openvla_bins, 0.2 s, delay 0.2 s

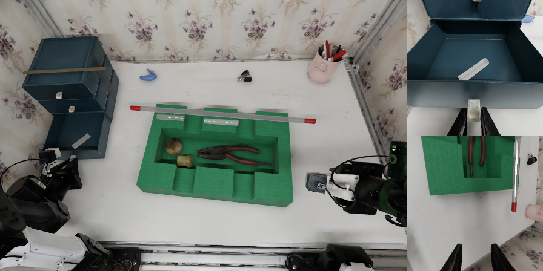R 299 98 551, -15 -6 99, 12 -99 -4, 32. L -426 87 782, -2 -63 78, 100 -6 -2, 13. Camera 748, -4 -47 -88

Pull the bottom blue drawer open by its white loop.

128 128 128 128 128 128 93 128 129 127 128 128 128 33
